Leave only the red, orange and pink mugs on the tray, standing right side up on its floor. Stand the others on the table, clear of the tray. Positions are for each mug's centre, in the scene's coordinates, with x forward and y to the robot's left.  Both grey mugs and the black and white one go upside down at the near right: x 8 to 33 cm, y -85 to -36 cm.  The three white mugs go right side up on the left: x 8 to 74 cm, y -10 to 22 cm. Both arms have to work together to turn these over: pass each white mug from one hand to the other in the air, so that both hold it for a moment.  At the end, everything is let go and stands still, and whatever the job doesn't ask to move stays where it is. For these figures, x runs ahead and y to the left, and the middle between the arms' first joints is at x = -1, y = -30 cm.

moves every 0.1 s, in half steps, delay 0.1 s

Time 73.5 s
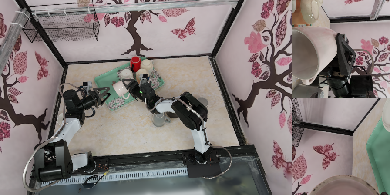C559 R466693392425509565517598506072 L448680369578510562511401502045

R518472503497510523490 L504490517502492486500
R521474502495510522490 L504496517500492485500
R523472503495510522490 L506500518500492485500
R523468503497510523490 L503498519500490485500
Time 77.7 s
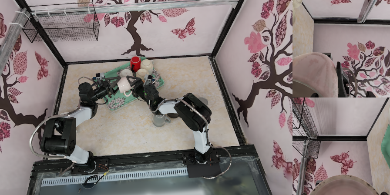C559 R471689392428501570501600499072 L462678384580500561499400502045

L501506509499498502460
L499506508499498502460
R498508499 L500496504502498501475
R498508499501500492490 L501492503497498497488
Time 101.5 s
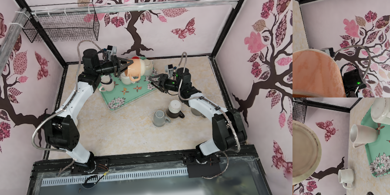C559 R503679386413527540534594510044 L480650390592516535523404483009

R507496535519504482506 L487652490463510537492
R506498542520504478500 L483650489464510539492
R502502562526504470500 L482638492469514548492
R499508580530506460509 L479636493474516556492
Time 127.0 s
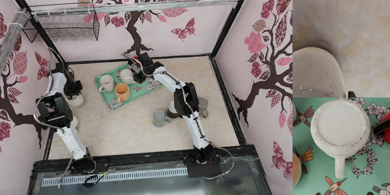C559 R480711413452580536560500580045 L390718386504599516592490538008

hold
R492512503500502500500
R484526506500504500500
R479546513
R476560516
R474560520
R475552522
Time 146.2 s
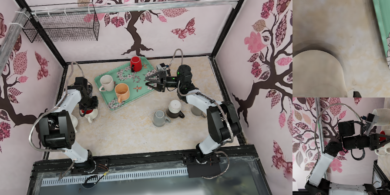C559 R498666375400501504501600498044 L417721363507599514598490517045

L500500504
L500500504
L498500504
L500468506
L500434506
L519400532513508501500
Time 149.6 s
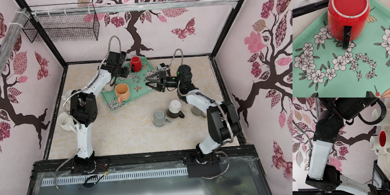C559 R498666375400501504501600498044 L463708425524575561595496468045

L531510556520506498500
L528508551519506497500
L526504546518506499500
L523498544516506498500
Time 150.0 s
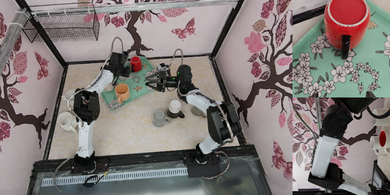C559 R498666375400501504501600498044 L465711429525574563594497466045

L523498542516506498500
L524500541516506498500
L523504538516506498500
L521502533514504497500
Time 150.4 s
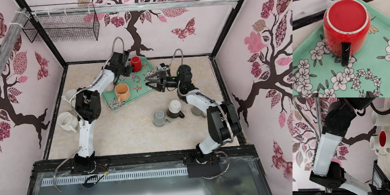C559 R498666375400501504501600498044 L466712431525572564594498465045

L519498532512504496500
L516494529512504496500
L517492527512504496500
L516496524512504498500
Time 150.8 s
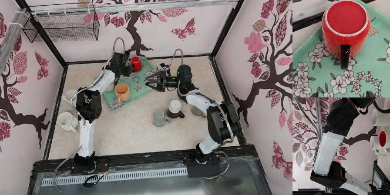C559 R498666375400501504501600498044 L466712432526572565594498465045

L516496524512504498500
L515496521510502498500
L511496515507502499500
L507494509
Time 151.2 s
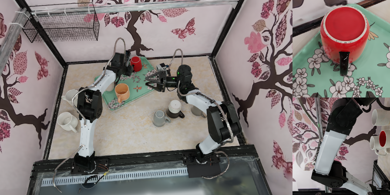C559 R498666375400501504501600498044 L468712434527569567593499464045

L503492503
L500496500
hold
hold
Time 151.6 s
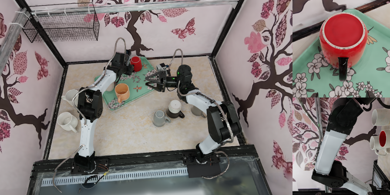C559 R498666375400501504501600498044 L468711435527568568593499463045

hold
L502514505498502499500
L508526512
L511546524
L514562530
L515566532
L515562532
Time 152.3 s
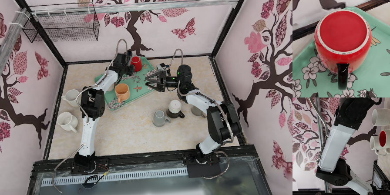C559 R498666375400501504501600498044 L470720439528569567593499463045

L514544530
L510532524
L506518518
L504510512
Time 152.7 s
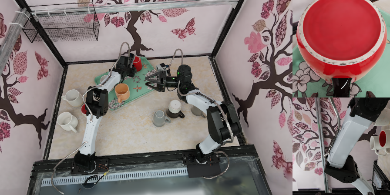C559 R498666375400501504501600498044 L472727443528569567593499462045

L503506508
L500504504
L501504503
L499504502
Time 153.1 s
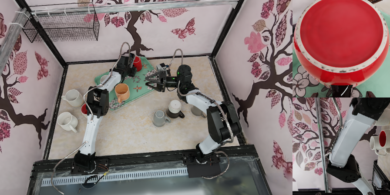C559 R498666375400501504501600498044 L472727444528568567592499462045

L499504502
L499506502
L499504502500500500460
L499502502500500500460
L499500502500500500475
L500498500500500500488
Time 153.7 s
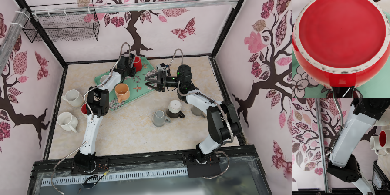C559 R498666375400501504501600498044 L472728444528569567592499462013

L500498500500500500488
L498500499500500500488
R504504502502502501500
R507506503500504500500
R511510505502506501500 L498476499
R513514505499508502500 L498452499
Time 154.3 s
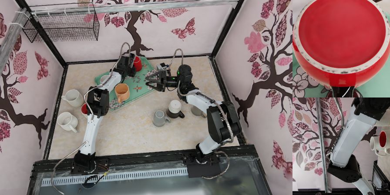C559 R498666375400500506500600499044 L472728444528569567592499462013

R514518504499510502500 L502424496498498490490
R516518504497512501500 L502398494500496480490
R514512504497510501500 L504398500503496477490
R513508505499510502500 L513376490506492466490
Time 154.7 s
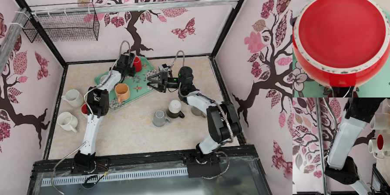C559 R500668376400500509500600499044 L473726442529572563593495463013

R515508506499512502500 L517352479506490455490
R512510503497510501500 L513356484508492460490
R514512504497510501500 L516340478513490453490
R510506502497508501500 L512354492520492463490
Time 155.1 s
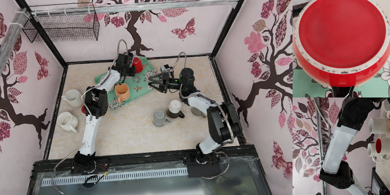C559 R501669377401500513500600499044 L475721437536572560593479469013

R512510503499510502500 L515352480518490458490
R516510504499510502500 L523340477519488449490
R513510501497508501500 L521348487523490455490
R510506502497506501500 L517356501527494466490
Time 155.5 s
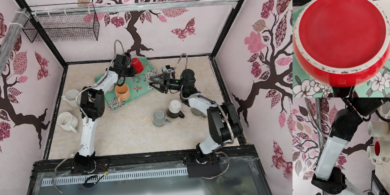C559 R503671378401500516500600499044 L475717430542570558591464478013

R510506502497508501500 L522346499530492460490
R514510504497510501500 L528348475525490452490
R513512501497508501500 L523358475522492457490
R514512504497510501500 L532344470525492452490
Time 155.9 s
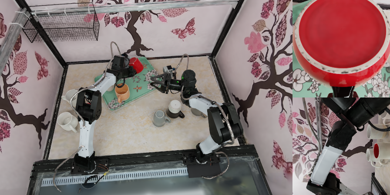C559 R505671378402500520500600499044 L476712425547565560586451486013

R510508502499508502500 L532352492529496462490
R512510503499510502500 L534356471528494455490
R516510504498510504500 L538356457526492448490
R517514505498512504500 L539360438523488440490
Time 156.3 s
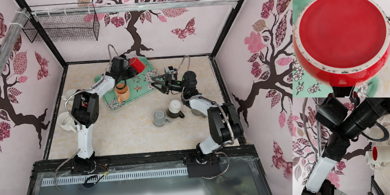C559 R506673379403500522499600499044 L479707420551559563580440491013

R514510504499510502500 L536362461525492452490
R514510504499510502500 L539356464529492447490
R516510504499512502500 L537358459530490443490
R519512506499512502500 L534368439526486437490
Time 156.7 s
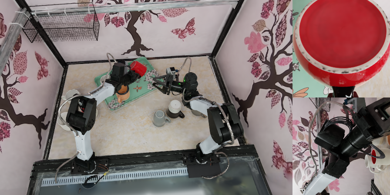C559 R508674380404499526499600499044 L483704410557550565567426498013

R519514506497514503500 L539372432525484435490
R519512506498514504500 L541370435526482433490
R519514506498514504500 L535372437529480432490
R519512506499514502500 L530372439528480429490
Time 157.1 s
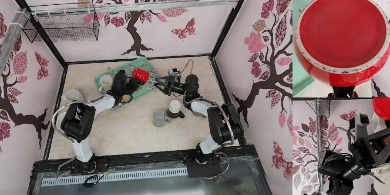C559 R510677381405499533498600499044 L491704394562539568547412508013

R518510508499512502500 L525376445529478432490
R517508505499512502500 L519376454529480436490
R514508504501510503500 L515376465531480441490
R511506500499508502500 L505376483531484452490
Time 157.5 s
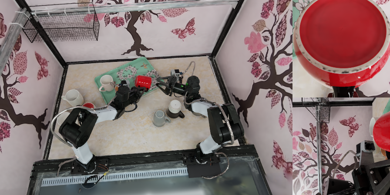C559 R512678382407499536498600499044 L495704385563530572530405513013

R509506499499506502500 L499378487532486455490
R508506501499506502500 L496384488530486459490
R509506499499506502500 L498390484529488462490
R509506499499506502500 L501396481528490464490
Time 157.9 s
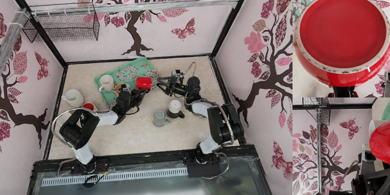C559 R513678382408498538498600499044 L497702381561522576518403514013

R509508499499506502500 L501396483529492467490
R509506499499506502500 L497398486528492469490
R507506499497506503500 L495402485528492469490
R506506500497506503500 L495404485526492470490
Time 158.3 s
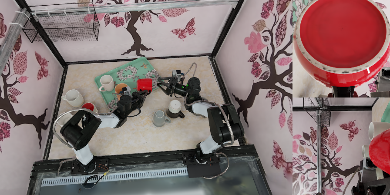C559 R514678383408498540498600499044 L498701379561518577512402513013

R507506499 L494406489527494472490
R505504498 L493406495525494476490
R505506498 L492406499526494479490
R505504498 L492408499526496479490
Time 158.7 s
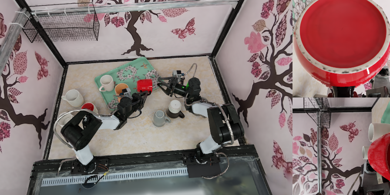C559 R514679383409498541497600499044 L498701378560516578509401514013

R503504497 L494410498526496480490
R503504499 L494410498526498480490
L495416496525498482490
L496432498521498485490
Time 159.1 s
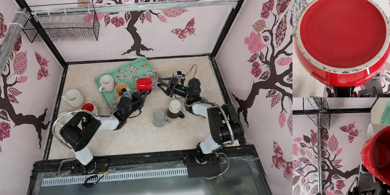C559 R514679383409498542497600498044 L497695378560510580505400509013

L498456499515500489490
L500480500509500495490
L501496498
hold
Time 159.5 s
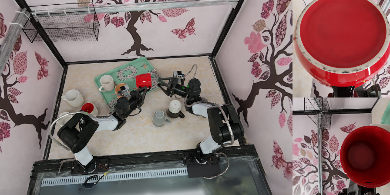C559 R515679383409498542497600498044 L497689378559501580499400502013

L500506500
L502506501
L502506501
L502506501
L502506501
L502506501
L502506501
L502506501
R486500512501512498500 L502506501
R475502524502526496500 L502504501
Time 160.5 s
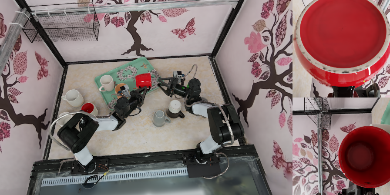C559 R515679383410498543497600498044 L497689378559501580500400501013

R454500537502524496500 L502504501
R445502542500518496500 L502504501
R459500546499512497500 L502504501
R465504548499510497500 L502504501
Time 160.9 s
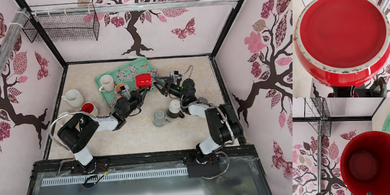C559 R507677387414497551497600500044 L497689378559501580500400501013

R465512542497506497500 L502504501
R461512536 L502504501
R463508530
R469508526
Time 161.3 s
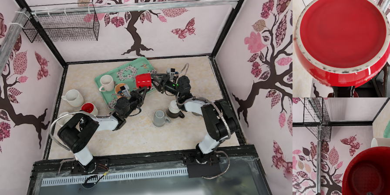C559 R503678391415498552497600499044 L497689378559501580500400501013

R472508525
R473508523
R474510521
R477508519
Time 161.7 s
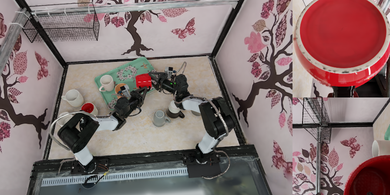C559 R501678393415498553497600499044 L497689378559501580500400501013

R476508516
R475508513
R478506512
R479508509
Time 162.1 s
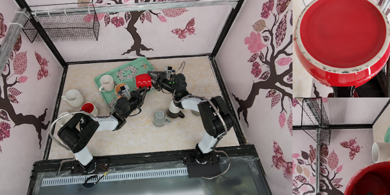C559 R500678394416499554497600499044 L497689378559501581500400501013

R482506507
R482506507
R482506507502496496460
R482506507502496496460
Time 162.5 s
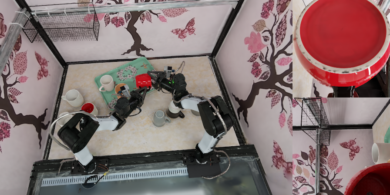C559 R500679395416499555498600498024 L497689378559501581500400501013

R482500501503496499476
R484492496501494503490 L503504497
R487492495501496503490 L503504497
R488492493501496503490 L504504495
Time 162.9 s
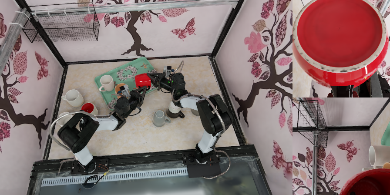C559 R499680396416500554499600498011 L496689379558501582499400501013

R490492494 L506504496
R490494492 L506504496
R490494492 L506504496
R492494492 L506504496
R492494492 L506504496
R492494492 L506504496
R492492492 L507504494
R490494492 L506504496
R492492492 L506504496
R492494492 L507504494
R492494492 L506504496
R492494492 L506504496
R492492492 L506504496
R492494492 L506504496499504502532
R492494492 L506504496499504502532
R493492495 L504506495497502501524
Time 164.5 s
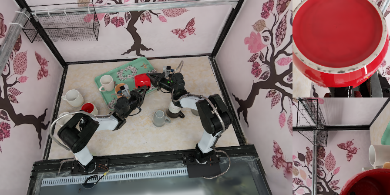C559 R495681394414502551500600497011 L498687378561499579500400499043

R519486512506504502490 L490516502493496501500
R527484518506508502490 L482514507494492500500
R525484517506508502490 L482516507494492500500
R538490518506506502490 L472516488494492500500
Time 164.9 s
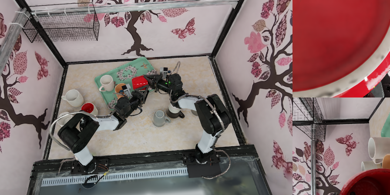C559 R496681394414502551500600496011 L499688377562499578500400499044

R549496516506504502490 L460516470494494500500
R539504516508498490490 L446512447496496500500
R520514515510492476490 L441494434
R500518504509488473490 L453486448
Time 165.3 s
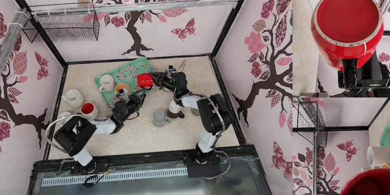C559 R503681398415504553504600499011 L492690369561503579502400502044

R487518505509486467490 L455488446502498494500
R488526508510486461490 L455496442
R492528508508488464490 L458504445
R492536510507488457490 L473498467
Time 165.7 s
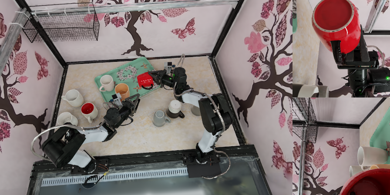C559 R501681400413512549516599505011 L485689362560501580501400501044

R492546510507486453490 L490500487
R488550512507484447490 L496508494
R486554512506482444490 L498510495
R488560508505482441490 L498510495
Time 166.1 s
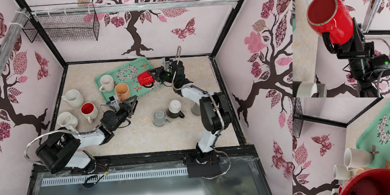C559 R499683404415526546535593513011 L484688361560500580500400500044

R489564506504482439490 L498510495
R490566502505482437490 L498508495
R486566498505482437490 L499504497
R487566495505480437490
